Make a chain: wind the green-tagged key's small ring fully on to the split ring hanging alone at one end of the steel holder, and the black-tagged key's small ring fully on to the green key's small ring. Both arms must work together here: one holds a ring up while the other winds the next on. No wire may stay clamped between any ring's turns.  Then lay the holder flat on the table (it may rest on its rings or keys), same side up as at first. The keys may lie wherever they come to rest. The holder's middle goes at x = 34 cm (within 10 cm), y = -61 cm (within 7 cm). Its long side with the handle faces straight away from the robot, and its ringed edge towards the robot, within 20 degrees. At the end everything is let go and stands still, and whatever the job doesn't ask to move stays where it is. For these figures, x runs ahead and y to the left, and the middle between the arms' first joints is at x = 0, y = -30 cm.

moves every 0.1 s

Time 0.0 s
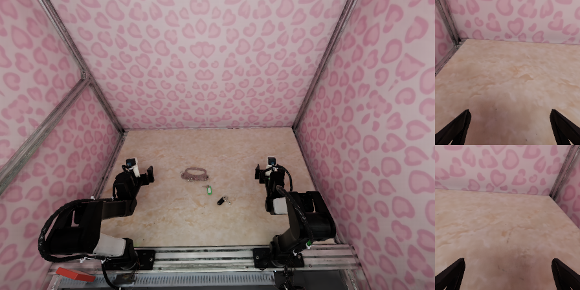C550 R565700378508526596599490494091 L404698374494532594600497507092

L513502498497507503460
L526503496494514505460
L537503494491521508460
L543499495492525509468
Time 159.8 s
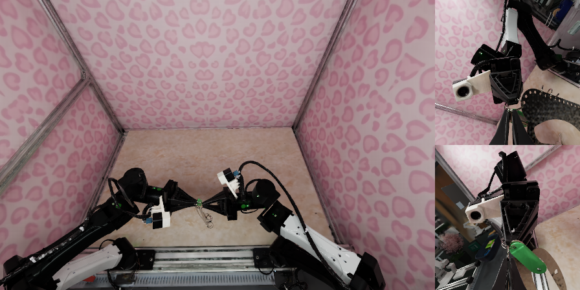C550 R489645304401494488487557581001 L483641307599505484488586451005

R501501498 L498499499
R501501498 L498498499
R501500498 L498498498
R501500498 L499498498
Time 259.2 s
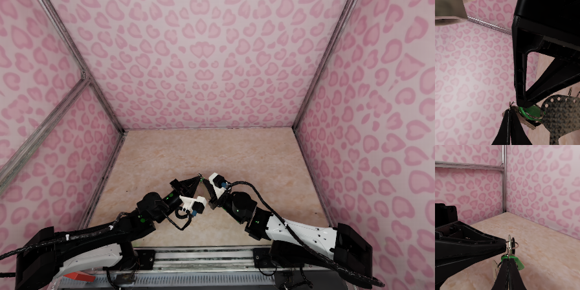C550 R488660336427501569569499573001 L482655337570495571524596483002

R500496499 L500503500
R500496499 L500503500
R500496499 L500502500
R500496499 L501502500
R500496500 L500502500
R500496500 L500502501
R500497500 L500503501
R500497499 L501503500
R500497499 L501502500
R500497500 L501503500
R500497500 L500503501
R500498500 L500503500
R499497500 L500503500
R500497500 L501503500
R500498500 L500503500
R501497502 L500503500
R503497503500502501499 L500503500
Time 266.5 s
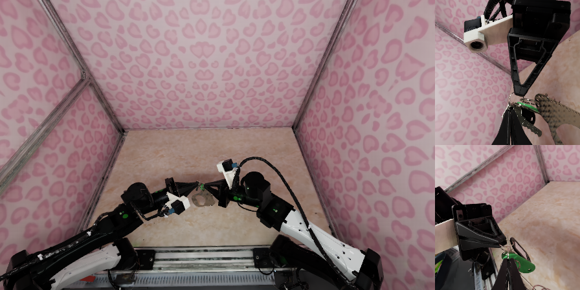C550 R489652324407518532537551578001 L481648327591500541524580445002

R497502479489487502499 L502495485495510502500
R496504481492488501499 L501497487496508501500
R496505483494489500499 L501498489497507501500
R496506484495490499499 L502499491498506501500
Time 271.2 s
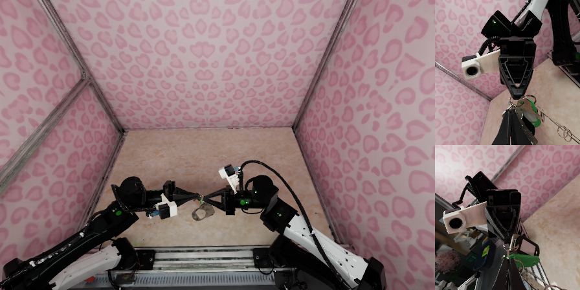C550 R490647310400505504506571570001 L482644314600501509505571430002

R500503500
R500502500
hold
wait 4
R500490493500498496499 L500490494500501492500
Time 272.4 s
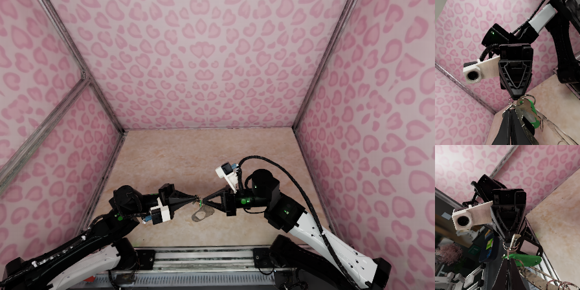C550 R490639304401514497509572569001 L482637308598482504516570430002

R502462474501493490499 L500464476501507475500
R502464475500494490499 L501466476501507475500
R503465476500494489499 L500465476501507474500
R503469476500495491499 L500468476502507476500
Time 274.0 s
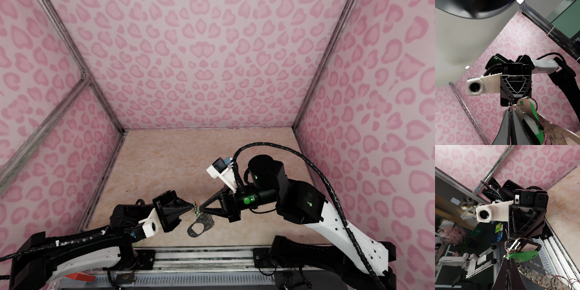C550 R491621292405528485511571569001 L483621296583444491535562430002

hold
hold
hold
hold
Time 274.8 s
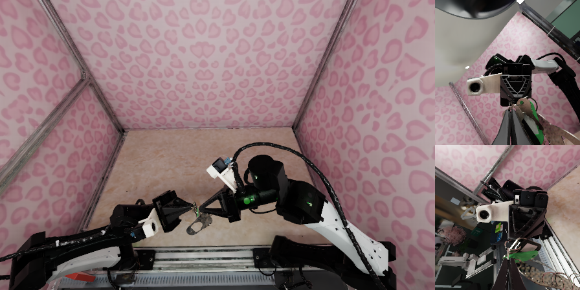C550 R491621292405528486511571569001 L483621296583444491535562430002

hold
hold
hold
hold
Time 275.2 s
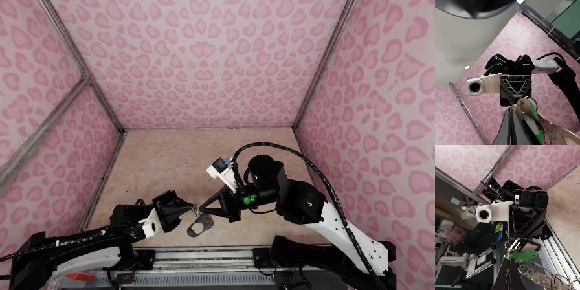C550 R491621292405528486511571569001 L483621296583444491535562430002

hold
hold
hold
hold
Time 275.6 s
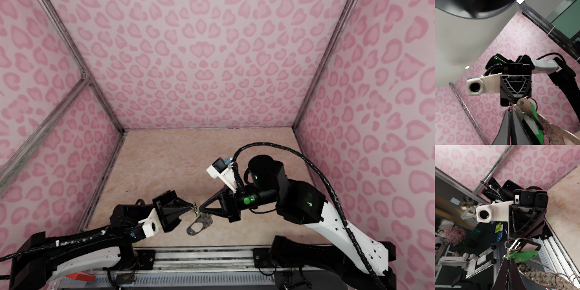C550 R491621292405528486511571569001 L483621296583444491535562430002

hold
hold
hold
hold
hold
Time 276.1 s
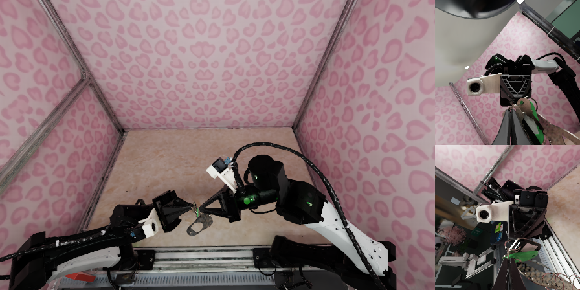C550 R491621292405528486511571569001 L483621296583444491535562430002

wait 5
R501499497499499501499 L500499497500501499500
R501498495499498502499 L500498494501503498500
R501498495499498502499 L500497495501503498500
R501498494499497504499 L500497493501503497500
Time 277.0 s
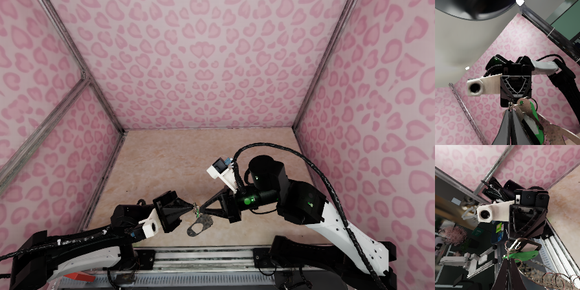C550 R491621291405528485511572569001 L483621296582443491535562429002

R501497492499496505499 L500496491502504496500
R501497492499495505499 L499496491502504496500
R500495493499495506499 L497494491503504495500
R499494492499494507499 L496493489503504495500
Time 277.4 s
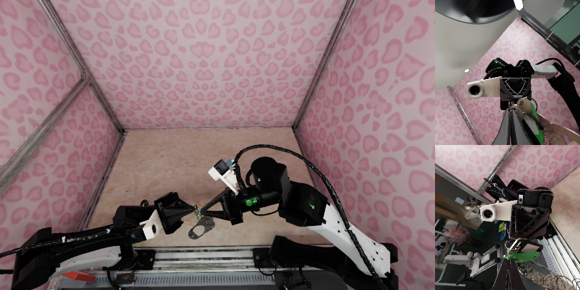C550 R491621290405526483508573568001 L484621294580442488534562429002

R499495492499494506499 L497494490503504496500
R499496494500495505499 L497495492502503497500
R499497496500497504499 L497495495502502497500
R499497497501497504499 L497496495502501498500
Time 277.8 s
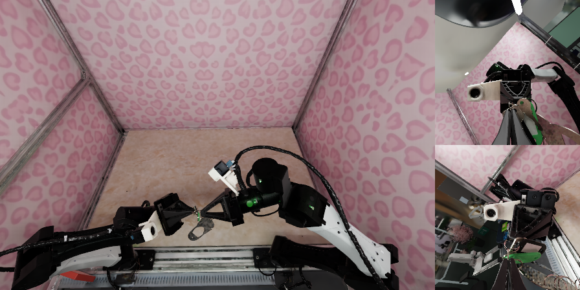C550 R492620288405524481505574567001 L484620293579440486534561429002

R499498497501497503499 L498497496
R499498498501497503499 L498497496
R499498498501498502499 L498497497
L498498498
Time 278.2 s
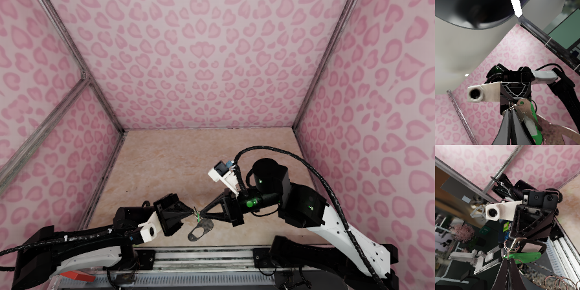C550 R491620288405522479502574567001 L483619292578439485534562429002

L499498499
hold
hold
hold
R500504500500499505499 L499503499501501501500
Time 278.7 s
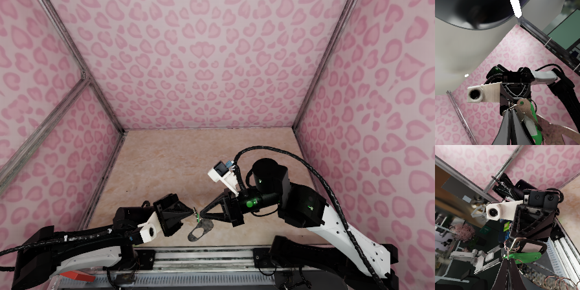C550 R491620288405521478501574567001 L483619292578439484534562429002

R500509500499498509499 L499506498501503503500
R500513499498497512499 L500510498501504505500
R498513501497497512499 L499512499501503506500
R496512501497497512499 L497511499501503505500
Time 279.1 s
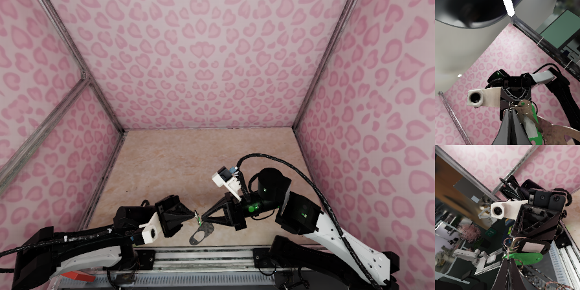C550 R492624287404508475489573568001 L484623291581444480528565429002

R495511501497497512499 L497510498500503505500
R495511501496497512499 L497510499500504505500
R496511502496497512499 L498511499499504505500
R496512502496497512499 L498511500499504506500
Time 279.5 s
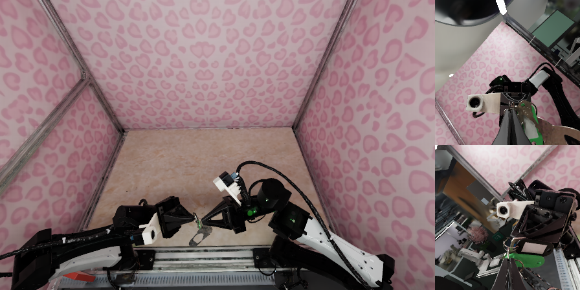C550 R491629286405495471476571566001 L483626290583450476521568429002

R497511501496497513499 L498511500499503506500
R497509501497497513499 L498511500499503506500
R497509502497497513499 L498511500499503505500
R497504503497498509499 L498507501499502503500
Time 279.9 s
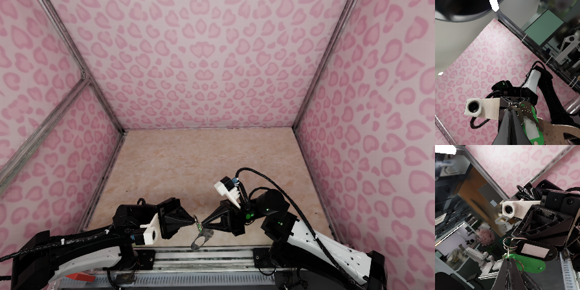C550 R491633285407483467465568565001 L483629289585455473514569429002

R497504503497499509499 L498506502499502503500
R497503503497500509499 L498506502499501503500
R497506504496500509499 L498507502498501503500
R497505504496500509499 L498507502498501503500
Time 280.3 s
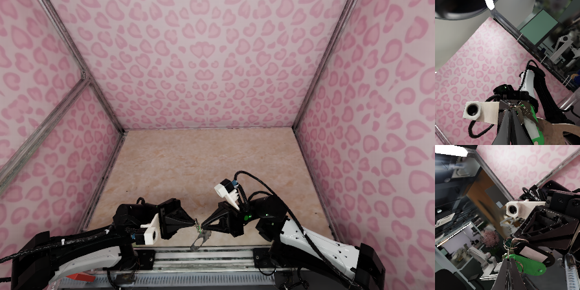C550 R490635285411474463456564563001 L483632289586458470509570429002

R498505503496499509499 L498507502498501503500
R498505503496499509499 L498507502499501504500
R498504503496500507499 L499505502499501503500
R498502503496501504499 L499503502
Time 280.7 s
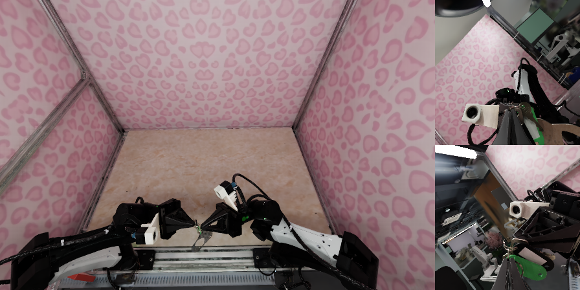C550 R490638285414467461449559562001 L483633289587461468505570429002

R497501504495501501499 L499501502
R497501504495502500499 L499500502
R497500504495502500499 L499500502
R497500504495502500499 L499500502
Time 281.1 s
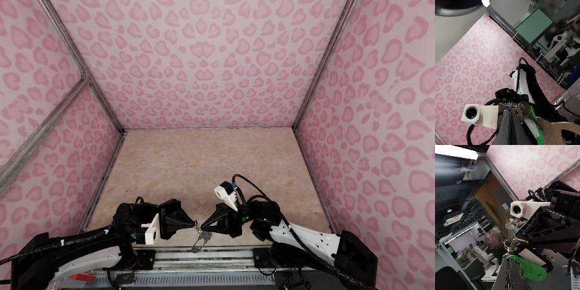C550 R490638285414466461448560561001 L483634289587462468504570428002

R497500505496502500499 L499500503
R497500505497502500499 L499500503
R497501504498502500499
R498501503
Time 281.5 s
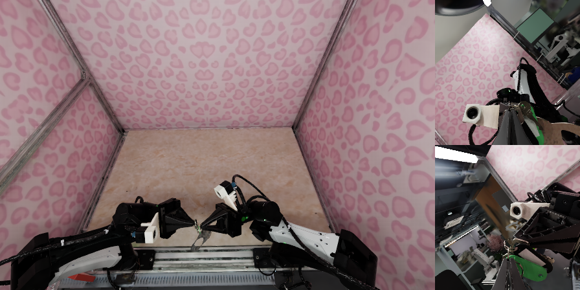C550 R489637285414465462449561560001 L483633289587461469505569428002

R498502502
R499502502
R499502502
R499501502
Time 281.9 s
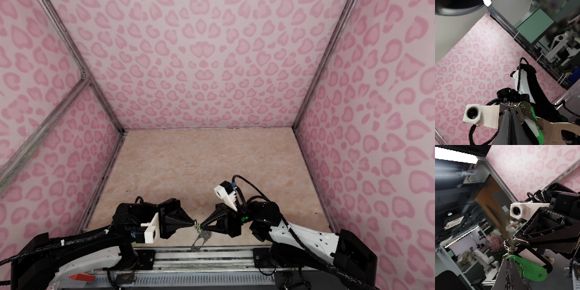C550 R489638285414465463449561560001 L483634289587461469505569428002

R499501502
R499501502
R499501502
R499501502
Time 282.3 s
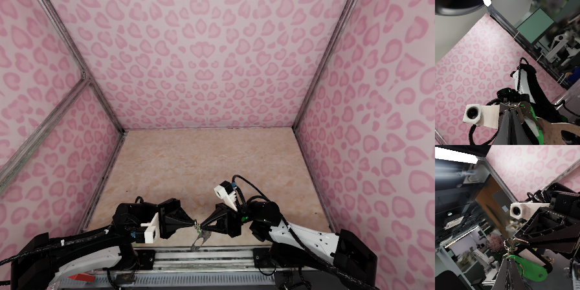C550 R489638285414465463449561560001 L483634289587461469505569428002

R499501502
R499501502
R499501502
R499501502
R499501502
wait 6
R500500499494497498499 L500499498
R500500499489495496499 L500499497499501499500
R500500498485492495499 L500498497
R501499497483491494499 L500498497500501498500
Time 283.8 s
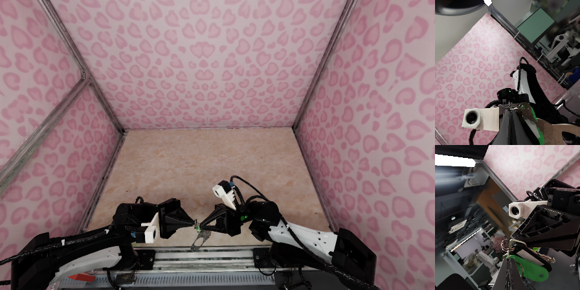C550 R489638285414465463449567555001 L483634289587461469505569428002

R501499497487493496499 L500498497
R502499497491495497499 L500498497
R501499497495496499499 L500498497
R501499497497497500499 L500498497
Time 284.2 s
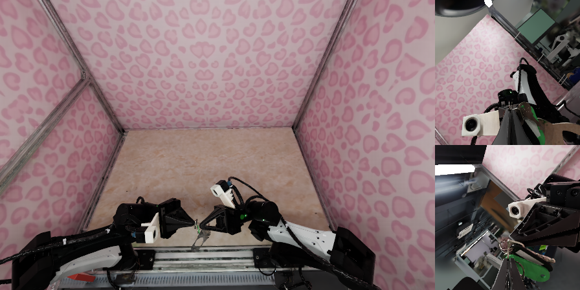C550 R489637285415464463449573545001 L483633289586460469506569428002

R501500497 L500499497
R501500497 L500499497
R501501497 L499500497
R501501498 L499500498
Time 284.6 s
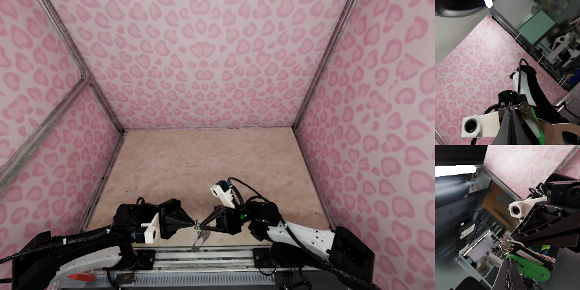C550 R489637285415463462449574543001 L483633289586460469506569427002

hold
hold
hold
hold
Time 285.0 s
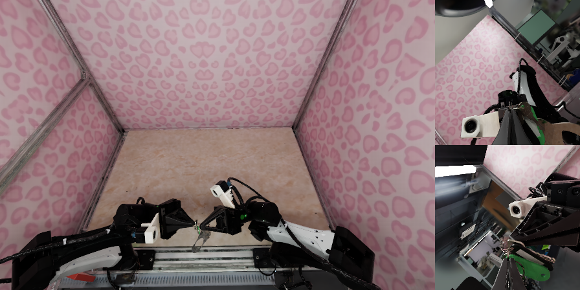C550 R489637285415463462449574543001 L483633289586460469506568427002

hold
hold
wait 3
L500499499500500499506
L500499499500500499506
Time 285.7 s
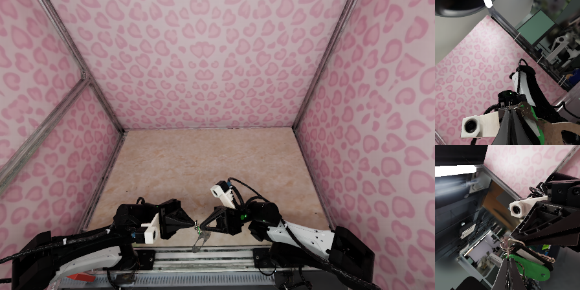C550 R489637285415463462448574543001 L483633289586460469506569427002

L500499499500500500505
hold
hold
L502502501
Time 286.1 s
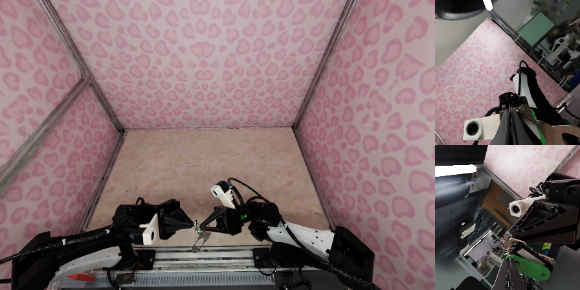C550 R489637284415463462448574543001 L482632288585459468507569428004

L502503502499500501505
L502503502499500501505
L502503502
L502503502
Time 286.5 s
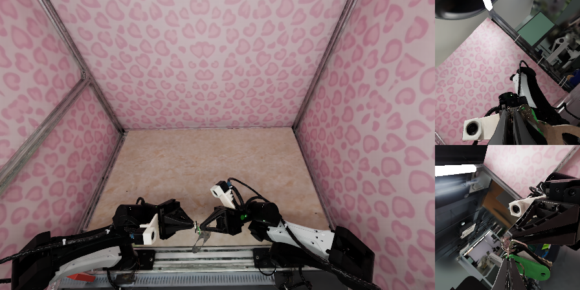C550 R489638284415463462448574543001 L482633288585459468506569428008

L502502502
hold
L497501502
L494502502
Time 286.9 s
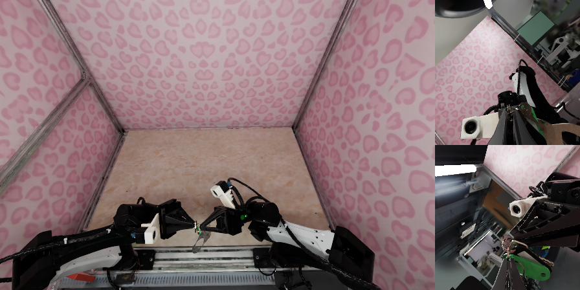C550 R489638284415463462448574543001 L483633289586459468506569427008

L492503502
L490504502
L490503501
L492502500
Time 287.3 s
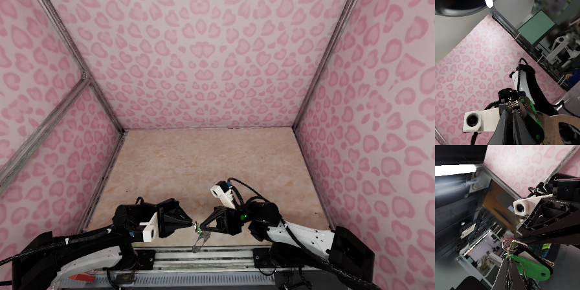C550 R489638284415463462448574543001 L481635290586459469506568427008

L494500498
L495500498
L496500498
L497501499
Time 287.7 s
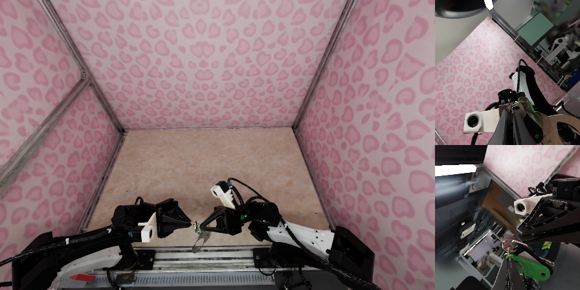C550 R489638284415463462449574543001 L480634290585459468506568427008

L497501499
L498501500
hold
hold
